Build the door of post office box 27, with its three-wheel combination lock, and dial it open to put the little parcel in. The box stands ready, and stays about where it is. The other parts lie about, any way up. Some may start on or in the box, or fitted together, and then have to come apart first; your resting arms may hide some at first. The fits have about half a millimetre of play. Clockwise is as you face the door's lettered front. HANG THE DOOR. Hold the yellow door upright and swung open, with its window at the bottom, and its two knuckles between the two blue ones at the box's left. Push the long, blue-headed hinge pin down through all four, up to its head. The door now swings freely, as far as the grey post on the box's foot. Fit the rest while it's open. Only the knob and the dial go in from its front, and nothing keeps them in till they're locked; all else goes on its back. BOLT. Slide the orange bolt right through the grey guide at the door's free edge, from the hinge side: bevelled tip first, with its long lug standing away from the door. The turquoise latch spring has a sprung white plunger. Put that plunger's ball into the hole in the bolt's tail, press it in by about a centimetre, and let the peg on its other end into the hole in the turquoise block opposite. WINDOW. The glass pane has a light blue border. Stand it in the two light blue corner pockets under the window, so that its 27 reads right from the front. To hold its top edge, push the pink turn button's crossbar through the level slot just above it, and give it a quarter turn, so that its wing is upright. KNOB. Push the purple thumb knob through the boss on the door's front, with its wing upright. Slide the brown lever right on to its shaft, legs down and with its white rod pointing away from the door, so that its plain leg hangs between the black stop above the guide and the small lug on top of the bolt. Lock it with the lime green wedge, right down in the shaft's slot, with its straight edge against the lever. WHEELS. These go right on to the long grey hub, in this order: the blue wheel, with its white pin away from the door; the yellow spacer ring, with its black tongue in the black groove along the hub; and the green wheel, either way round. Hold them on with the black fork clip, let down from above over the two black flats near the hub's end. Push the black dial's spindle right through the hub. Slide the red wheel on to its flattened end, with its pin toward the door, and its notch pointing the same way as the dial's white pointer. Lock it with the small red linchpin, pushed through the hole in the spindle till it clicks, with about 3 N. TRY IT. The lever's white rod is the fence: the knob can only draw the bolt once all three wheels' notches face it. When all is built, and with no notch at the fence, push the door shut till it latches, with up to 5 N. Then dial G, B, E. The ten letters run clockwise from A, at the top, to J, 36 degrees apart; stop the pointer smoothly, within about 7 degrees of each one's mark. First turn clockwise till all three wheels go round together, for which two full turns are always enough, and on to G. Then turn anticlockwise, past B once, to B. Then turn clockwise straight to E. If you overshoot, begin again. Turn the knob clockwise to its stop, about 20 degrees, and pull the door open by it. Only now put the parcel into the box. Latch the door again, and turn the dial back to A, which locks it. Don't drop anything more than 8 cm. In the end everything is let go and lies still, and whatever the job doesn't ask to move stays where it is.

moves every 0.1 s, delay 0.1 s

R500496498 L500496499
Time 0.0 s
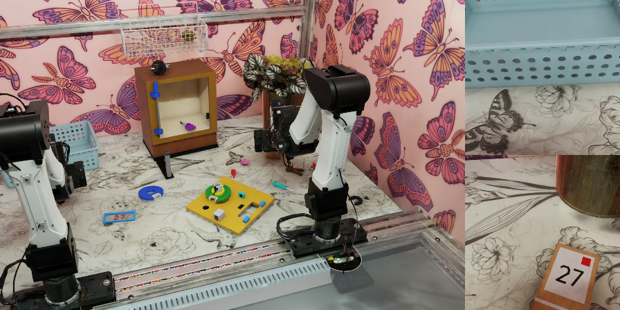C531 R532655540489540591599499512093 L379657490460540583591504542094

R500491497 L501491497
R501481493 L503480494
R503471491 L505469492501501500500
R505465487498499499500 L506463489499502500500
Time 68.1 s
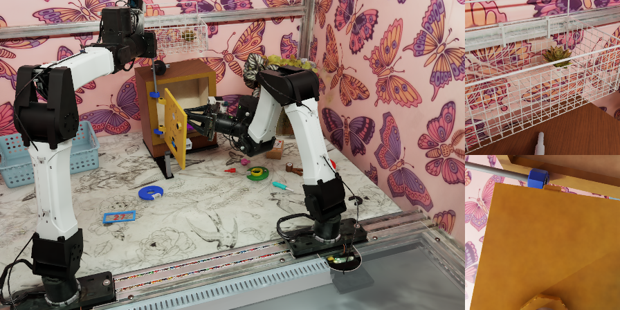C531 R465627525403481514484597518022 L444578542522510597598500478013

R494496505497500495490
R493496505497500494490
R492496506497500494490
R493496505497501495490
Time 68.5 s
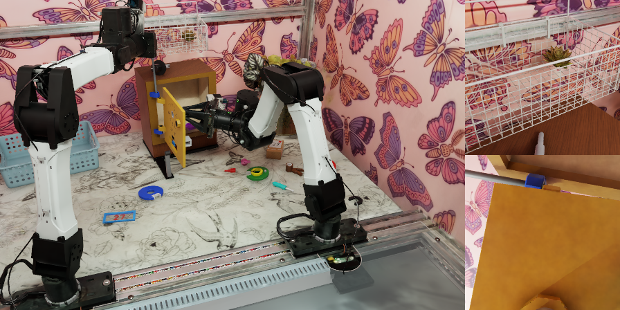C531 R464625526402486514488598515022 L444578542522510597598500478013

R494497505497501495490
R495499504499501497490
R496500503
R496500502
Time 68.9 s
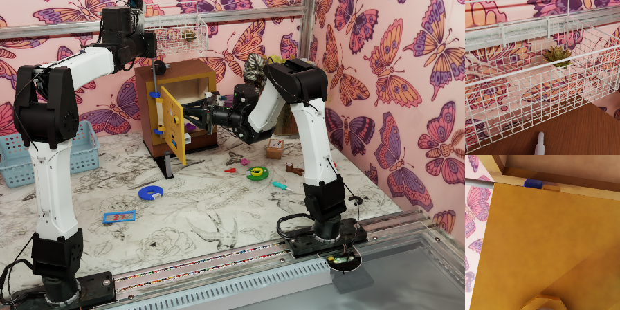C531 R463624527401490514492599512022 L444578542522510597598500478013

R497500503
R497500503
R498501502
R499501502
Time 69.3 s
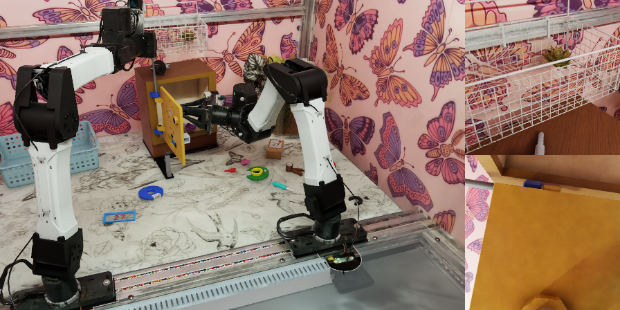C531 R462624527401491514492599513022 L444578542522510597598500478013

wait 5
R501500501 L499502500
R501500501499501500490 L498504500498500500500
L498507500
L499510500
L500511500
L500514500497500501500
L500517501497500501500
L500519501496500501500
L500522501496500501500
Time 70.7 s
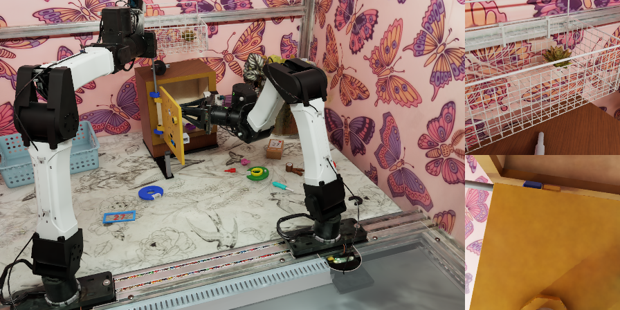C531 R462624527402491514492599513022 L444578542522510597598500478013

L500523501496500501500
L500524500496500501500
L500523500496500501500
L500523500496500501500
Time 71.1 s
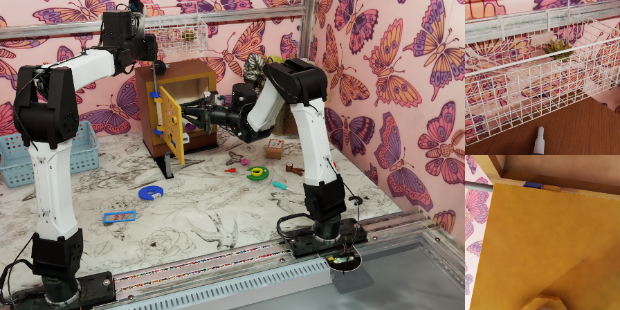C531 R462624527402491515492599512022 L444581543522511597598500478013

L500521499497500501500
L500522499497500501500
L499522499
L499519499
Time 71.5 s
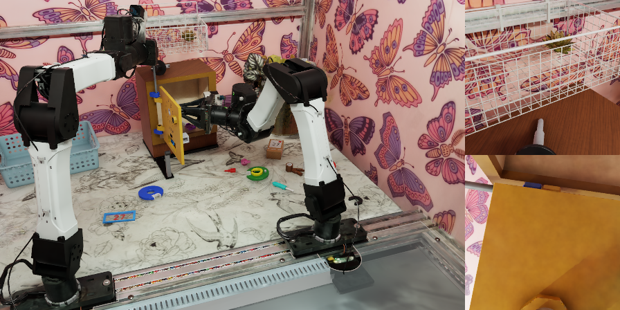C531 R462624527402491515492599512022 L444584543522512597598500478013

L499518498
L499517498
L499517498
L499516498
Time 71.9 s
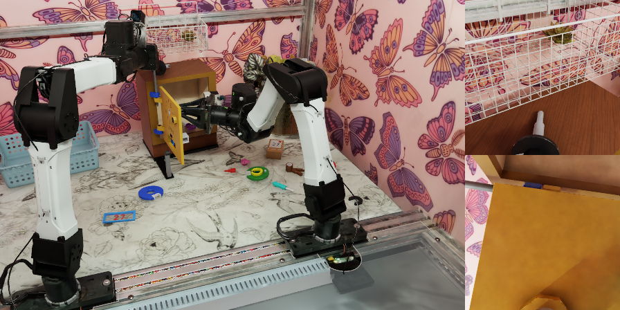C531 R462624527402491515493599512022 L444588543522513597598500478013

L499516498
L499515498
L499515498
L499515497
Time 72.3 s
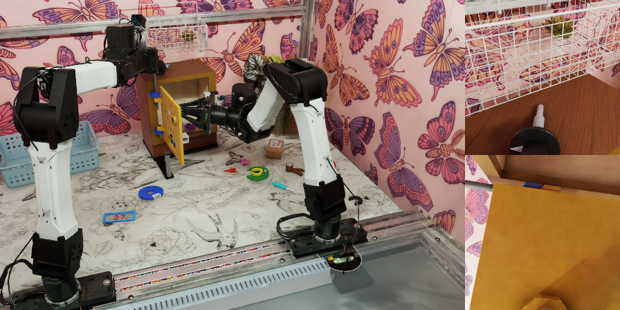C531 R462624527402491515493599512022 L444590543522513597598500478013

L499516497
L499516497
L499516497
L499515497
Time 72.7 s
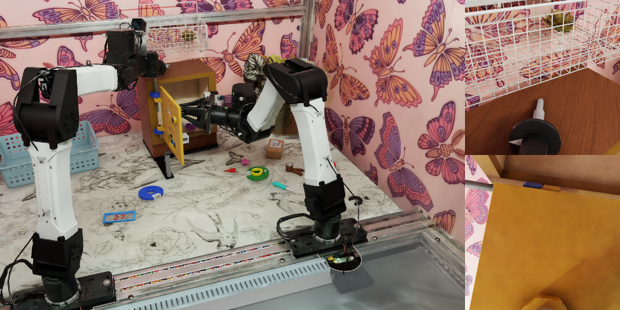C531 R462624527402491515493599512022 L444593543522513597598500478013

L499515497
L499516497
L499515497
L499516497498500500500
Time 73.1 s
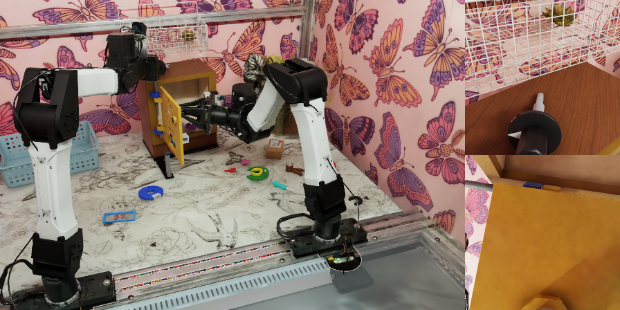C531 R462624527402491515493599512022 L444595543522513597598500478013

L499516497
L499517498
L499519498
L499520498497500501500
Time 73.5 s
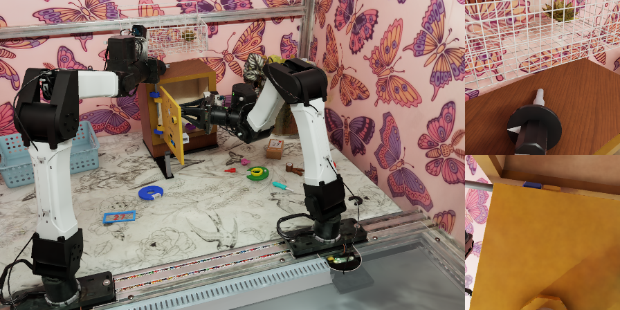C531 R462624527402491515493599512022 L444596543522513597598500478013

L499521498497500501500
L499522498497500501500
L499524498496500501500
L499524498496500501500
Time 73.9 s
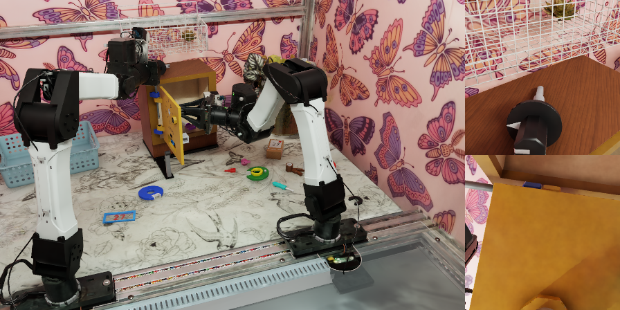C531 R462624527402491515493599512022 L444598543522512597598500478013

L499525498496500501500
L499528498496500501500
L499528498495500501500
L499529498495500501500
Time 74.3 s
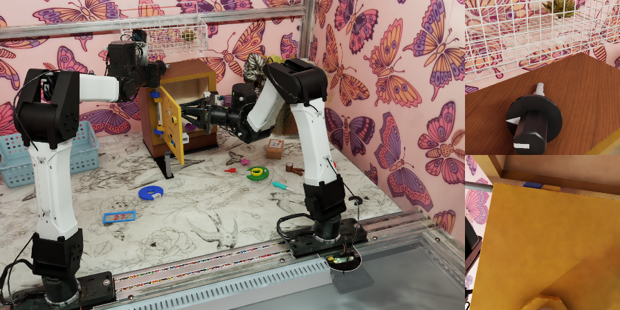C531 R462624527402491515492599512022 L444599542522511597598500478013

L499531499495500501500
L499532499495500501500
L499532499494500501500
L499533499494500501500
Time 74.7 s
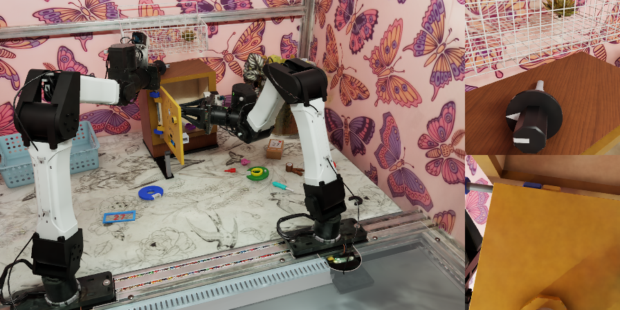C531 R462624527402491515492599512022 L444600542522510597598500478013

L499532499494500502500
L499532499493500502500
L500531500493500502500
L499530500493500502500
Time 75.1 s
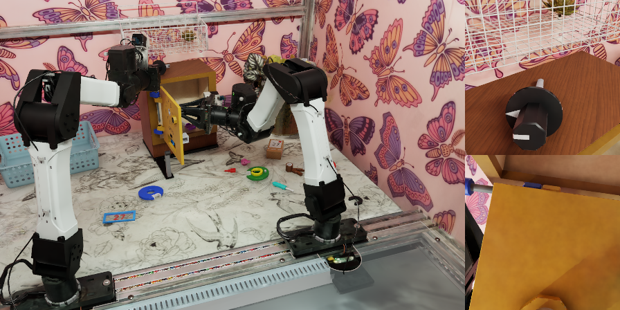C531 R462624527402491515492599512022 L444601542522509597598500478013

L499530500493500502500
L500530499493500502500
L500529500493500502500
L499527500493500502500
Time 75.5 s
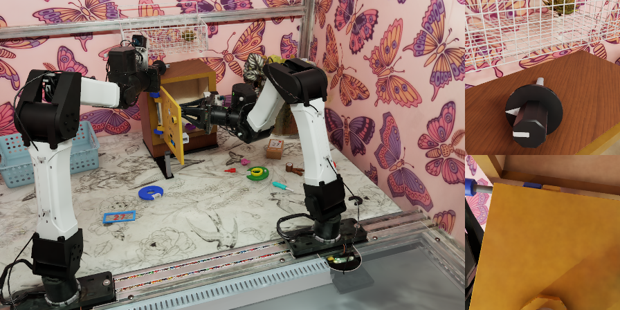C531 R462624527402491515492599512022 L444601542522509597598500478013

L500526500492500502500
L500525500492500502500
L499520499493500501500
L499509498496500500500
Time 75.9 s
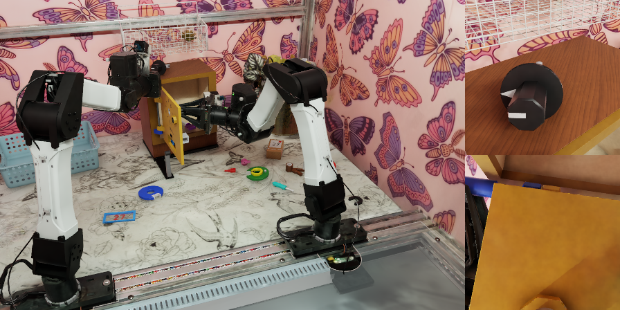C531 R462624527402491515492599512022 L444608542522514596597501478013

L499499498
L499498498
L499498498
L499498498
L499498498
L499498498
L499498498
L499497499
L501496499500500500490
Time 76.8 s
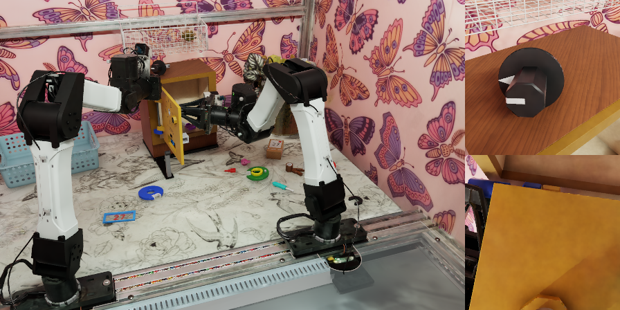C531 R462624527402491515492599512022 L444609542522515596597501478013

L502495499
L502495499501500500514
L502495499501500500507
L502495499501500500505
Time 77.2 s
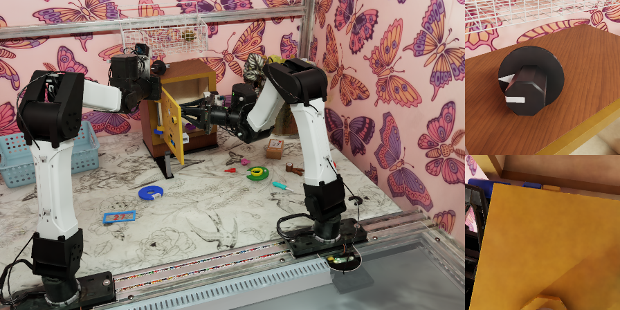C531 R462624527402491515492599512022 L444611542522518596598501478018

L503481502507500498500
L503470504511501497500
L503468505512501497500
L503468505512500497500
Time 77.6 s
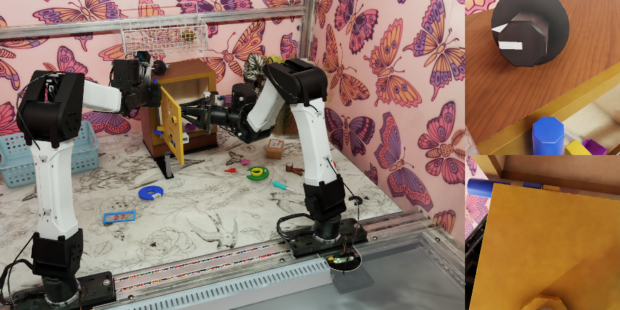C531 R462624527402491515492599512022 L444616541521526594598500478020

L503469505512500498500
L501471505511500498500
R499501498500502500490 L500473503509500498500
R498501497499505499490 L500477501507500499500
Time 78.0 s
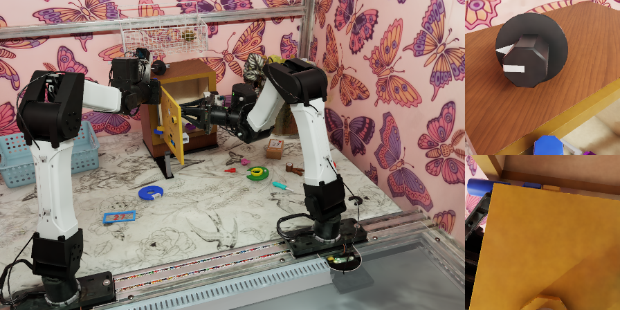C531 R462624527402491515492599512022 L444612542521521596598500478020

R497502497499508499490 L500482499502500500500
R498502497499511499490 L499484497499500501500
R499502498499508500521 L499484497493500502500
R500502500499506500521 L499486497488500503500
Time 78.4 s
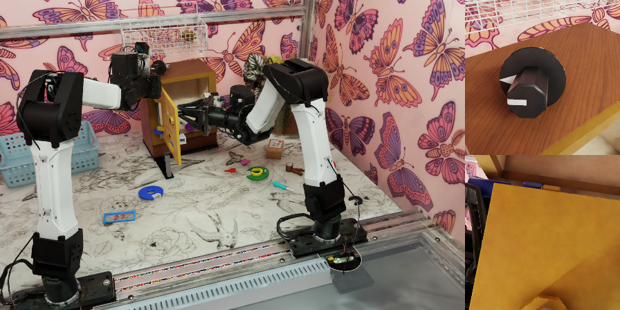C531 R461624526403491522493599513022 L444608543521518596598500478020

R501501501499503500518 L499490496483500504500
R501493503503503501500 L499498495478500505500
R503492502503502501500 L499511494476500506500
R504493502503502502500 L500524495475500506500
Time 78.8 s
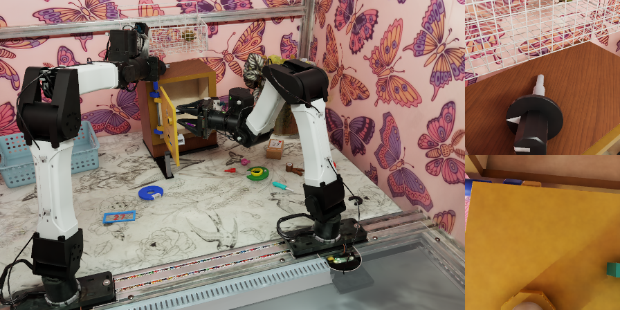C531 R461627525403494523495600508042 L444596543521525595598500478020

R511493501503502502500 L500539497476500505487
R516494499504502502500 L500546498478500505487
R515494498504502501500 L499541497483500504494
R515494500504501501500 L499530497488500503500
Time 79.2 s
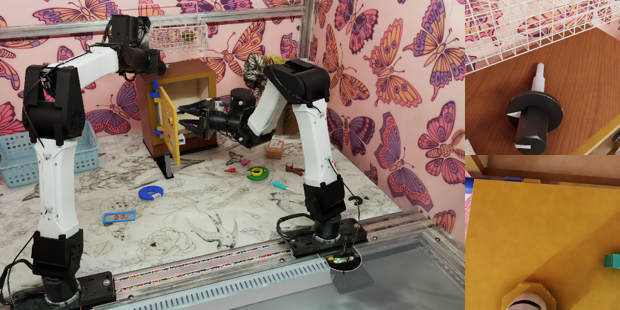C531 R463627525403494524495600507042 L444597543520539590598500478004

R514494500505501501500 L499521498492500502500
R513493499505501502500 L500515499495500501500
R512489500506501503500 L501515500495500501500
R509476501510501505500 L500513500496500501500
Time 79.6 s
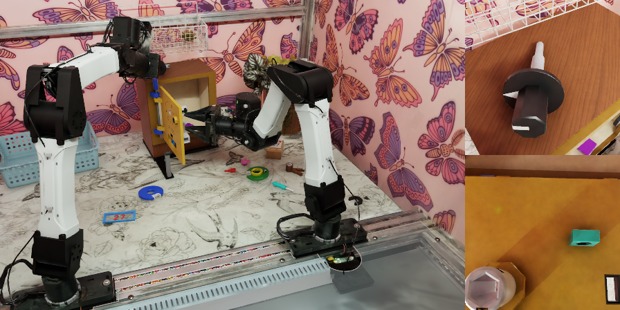C531 R467633523403500525500600500042 L444601542520544588597500478003

R509468502513501507500 L500511501497500501500
R510466502514501508500 L500506500
R509464501514501508500
R507462502515501509500
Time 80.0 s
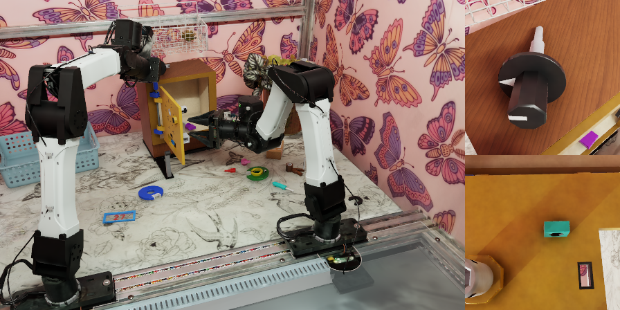C531 R469636523403503524502600497042 L444604542520547586597500478003

R504459502516501509500
R503459503516501509500
R503459504516502509500
R503459504516502509500
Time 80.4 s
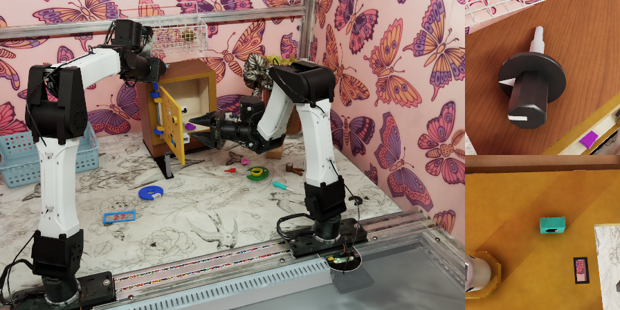C531 R470636522403503524502600496042 L444604542520547586597500478003

R503460504516502509500
R502463504515502508500
R501470504513501507500
R500478503511501505500
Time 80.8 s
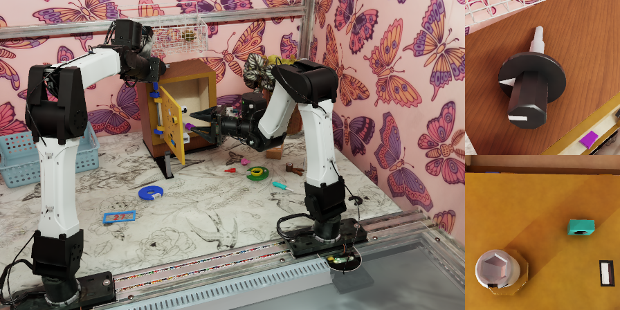C531 R470631522403498524499600502042 L444604542520547586597500478003

R499484503508501504500
R499489502505500503500 L500498500
R499494501503500502500 L500497500
L500497500
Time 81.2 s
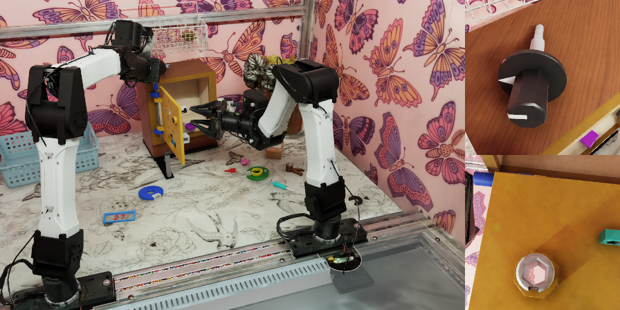C531 R470626523403492524495599510042 L444605542519547586598500478003

L500497500
R499504500 L500498500
R499504500 L500498500
R500504500 L500497500
R499504500 L500498500
R499504500 L500498500
R500504500 L500498500
R499504500 L500498500
R500504500 L500498500
R500504500 L500498500
R500504500 L500498500
R500504500
R500504500 L500501499499500500500
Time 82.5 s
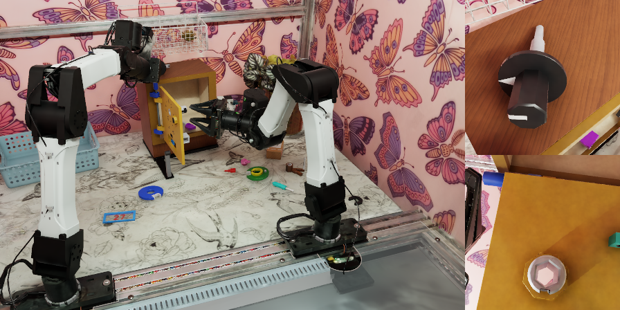C531 R470625523403491524494599512042 L444605542519547586598500478003

R500503500 L500504499
L499506498498500500500
L499510498497500501500
L499512497496500501500
L499513497496500501500
L499516497496500501500
L499519496495500501500
L499521496494500501500
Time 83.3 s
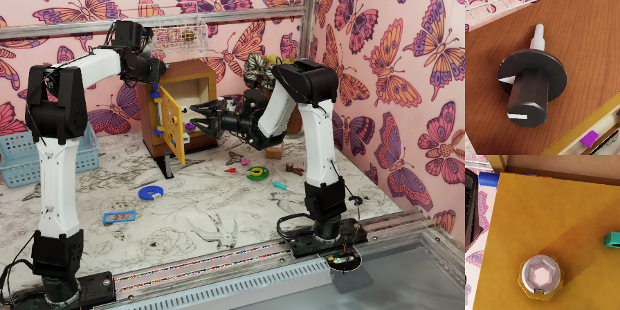C531 R470626523403492524494599511042 L444605542519547586598500478003

L499517496495500501500
L499520495494500501500
L499523495493500501500
L499526494493500502500
L499526494492500502500
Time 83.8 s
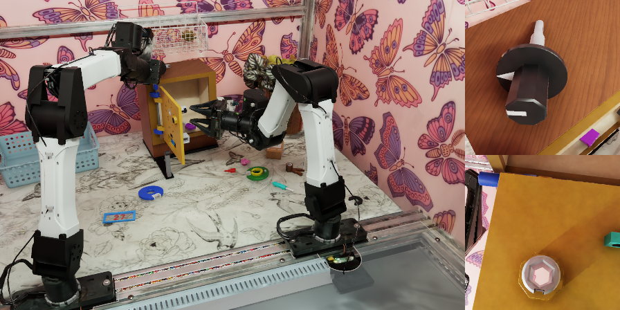C531 R470626523403492524494599511042 L444606542519547586598500478003

L499529493491500502500
L499532493490500502500
L498535492489500502500
L498536492489500502500
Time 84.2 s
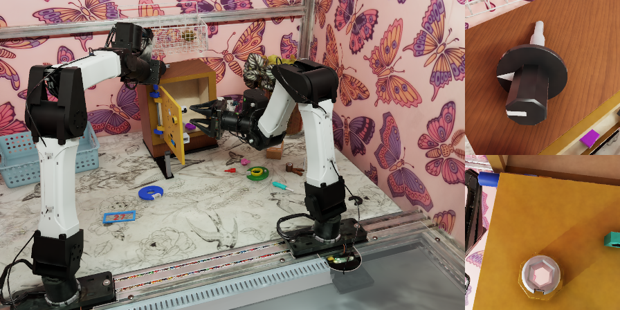C531 R470626523403492524494599511042 L444606542519547586598500478003

L498539491488500503500
L498542490486500503500
L498545489485500503500
L498548488484500504500
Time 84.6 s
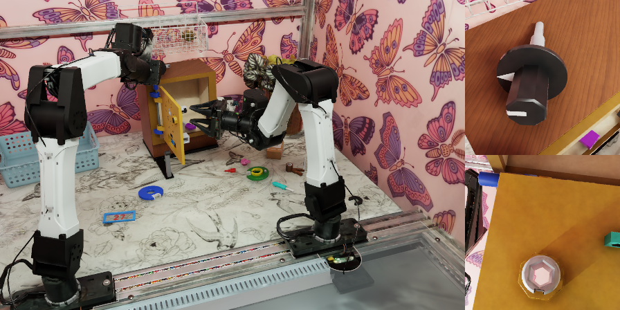C531 R470626523403492524494599511042 L444606542519546587598500478003

L497550488483500504500
L497553487482500504500
L497556486481500504500
L497559485480500504500
L497561484479500505500
L496564483478500505500
L496564483478500505500
L497567482477500505500
L497566482477500505500
L497563483478500504500
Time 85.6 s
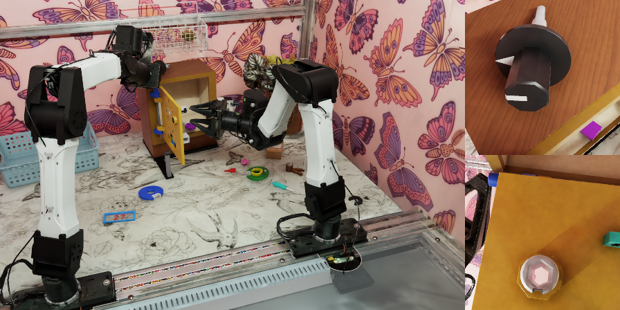C531 R470626523403492524494599511042 L443609541519549585598501478003

L497565482477500505500
L497568481476500505500
L497568481476500505500
L497571480475500505500
L497571481475500505500
L497570481476500505500
L497570481476500505500
L497570481476500505500
L497570481476500505500
L497571481475500505500
L497571480475500505500
L497571480475500505500
L497570481476500505500
L497572480475500505500
L497572480475500505500
L497573480475500505500
L497572480475500505500
L497572480475500505500
L497572480475500505500
L497572480475500505500
L497572480475500505500
L497572480475500505500
L497572480475500505500
L497572480475500505500
L497572480475500505500
L497572480475500505500
L497572480475500505500
L500500500500500500500
hold
L500503499
L500504499
R503501499499501498482 L500502498
R506502499499502497482 L500501497
